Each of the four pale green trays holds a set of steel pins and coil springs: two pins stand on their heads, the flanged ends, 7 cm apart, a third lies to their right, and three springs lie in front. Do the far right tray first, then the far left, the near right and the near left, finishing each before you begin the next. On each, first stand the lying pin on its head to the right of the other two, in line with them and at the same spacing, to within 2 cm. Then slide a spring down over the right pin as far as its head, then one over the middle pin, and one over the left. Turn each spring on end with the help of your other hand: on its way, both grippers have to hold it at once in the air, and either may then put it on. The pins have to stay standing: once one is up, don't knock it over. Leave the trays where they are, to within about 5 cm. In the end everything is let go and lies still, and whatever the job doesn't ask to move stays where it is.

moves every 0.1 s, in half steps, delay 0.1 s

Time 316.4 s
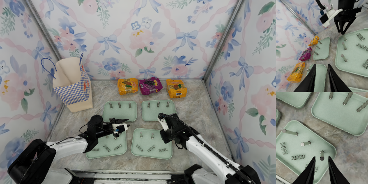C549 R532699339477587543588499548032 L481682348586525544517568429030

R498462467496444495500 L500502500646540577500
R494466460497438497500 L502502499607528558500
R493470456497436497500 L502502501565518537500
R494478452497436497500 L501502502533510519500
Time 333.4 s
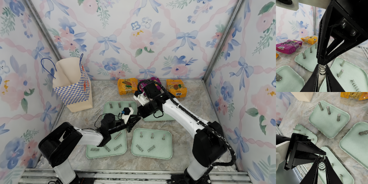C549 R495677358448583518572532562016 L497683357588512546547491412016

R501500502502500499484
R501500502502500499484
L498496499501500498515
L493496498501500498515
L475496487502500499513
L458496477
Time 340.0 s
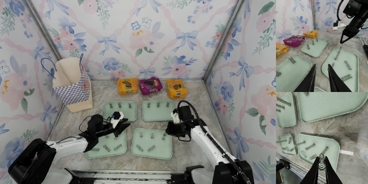C549 R536697340461588528591542495016 L481682348586525544546498411030

R493500498
R496500499
hold
hold
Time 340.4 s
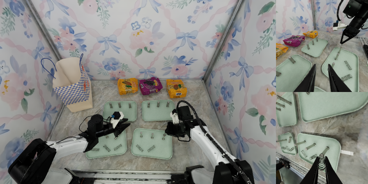C549 R536697340461588528591542496016 L481682348586525544546498411030

R496500499507484496490
R492502502514470490490
R492502500519458486490
R492500500523452485490
R494502500524448482490
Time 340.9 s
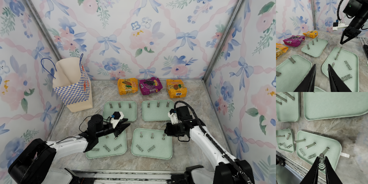C549 R534697340460587528592538510016 L481682348586525544546498411030

R493502498524446482490
R493502498525446480490
R493502496525446480490
R494502495526446482490
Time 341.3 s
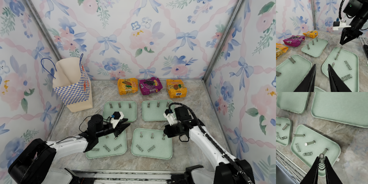C549 R533697340460587528589529537016 L481682348586525544546498411030

R494502495526446482490
R496502495526446482490
R494500495526444482490
R496500493526444482490
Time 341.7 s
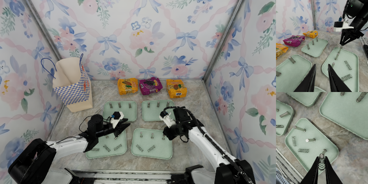C549 R532698339460588528578516561016 L481682348586525544546498411030

R496502493526444482490
R496504493519460486490
R499506496512474492490
R499510498507486496490
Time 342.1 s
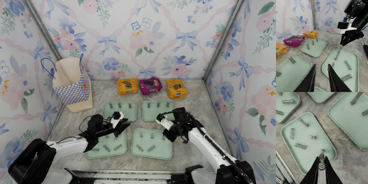C549 R532698338460587528563504578016 L481682348586525544546498411030

R500514500503492497490
R500518500
R500522500
R500530500
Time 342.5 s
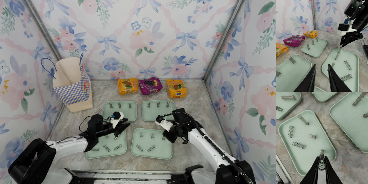C549 R532700338460587528560501580016 L481682348586525544546498411030

R498534501
R499526502
R499522502
R499520502
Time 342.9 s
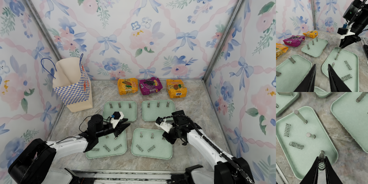C549 R532703338461587528559501580016 L481682348586525544546498411030

R498524501
R498518501
R498518501
R498518501
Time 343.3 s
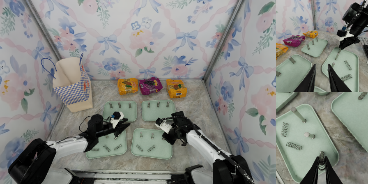C549 R532706338461587528559501580016 L481682348586525544546498411030

R499524498
R499518498
R500512500
R498506501
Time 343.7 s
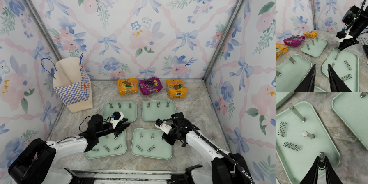C549 R532708338461587528559501580016 L481682348586525544546498411030

R499506498
R499506498
R499506498
R499506498
R499504498
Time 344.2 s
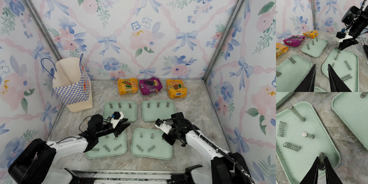C549 R532708338461587528559501581016 L481682348586525544546498411030

hold
R499500498501500502520
R499500498498500501520
R499500498498500501517
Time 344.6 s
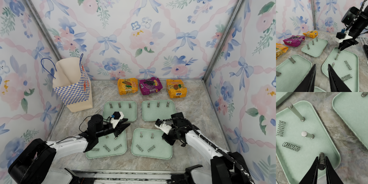C549 R532709338461588528559501581026 L481682348586525544546498411030

hold
hold
hold
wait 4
R499496502
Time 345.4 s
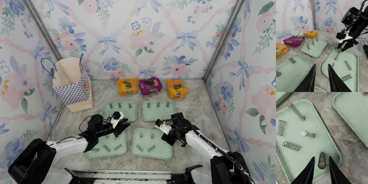C549 R532709338461588527559501581035 L481682348586525544546498411030

R499496502
R499496504
R497496505
R499496504
hold
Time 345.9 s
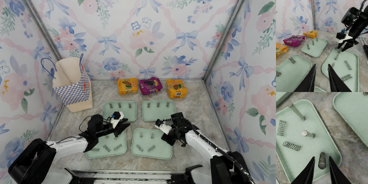C549 R532709338461588527559501581035 L481682348586525544546498411030

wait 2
R501478502 L500500500540510521500
R500456500 L500500500580522543500
R498442501502496499500 L500500500614530560500
R498440494502492499500 L500500500631536569500
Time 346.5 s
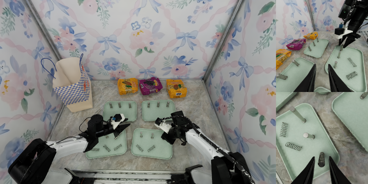C549 R531705339460588528559501581035 L481682348586525544540521411030

R497452484498476499500 L500500500639538575500
R494462475494462495500 L500500500644540576500
R488470468494450495500 L500500500646540577500
R483478463494446493500 L500500500646540577500
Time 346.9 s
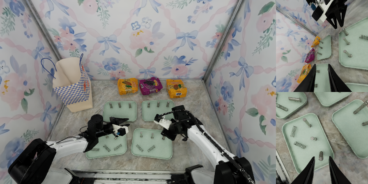C549 R530695340457587525549499587035 L480682349586526545507580440030

R478488454494444493500 L500500500607528558500
R473492452494442493500 L500500500567518536500
R468496449494440493500 L500500500535510519500
R466500450494440493500 L501502502517504509500
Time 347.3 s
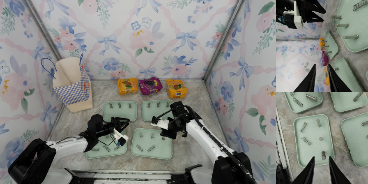C549 R526692337455588513524498597035 L480682349586526545478597487030

R467506452496440495500 L500502500507502504500
R467508452496442495500
R469514453496442495500
R470516455496442495500
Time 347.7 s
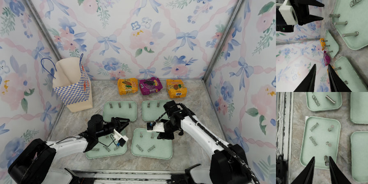C549 R520692332455589500495498600035 L480682349586526545475597493030

R475524459496442495500
R480530462496442495500
R488534468496446495500
R494534473496450495500
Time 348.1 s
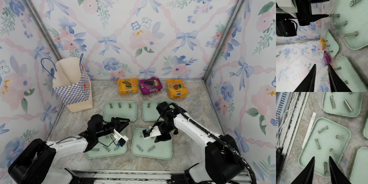C549 R516696328459590487467499595035 L480682349586526545475597493030

R499530477496458495500
R502524480497468497500
R505522482497476497500
R506522484495482497500
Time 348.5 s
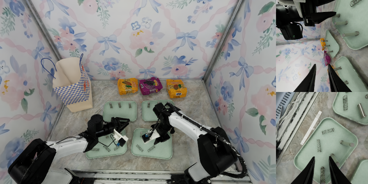C549 R515700327463591480450499587035 L480681349586525545475597493030

R506524484494486495500
R506526484494486495500
R506522484496490495500
R505518482494492495500
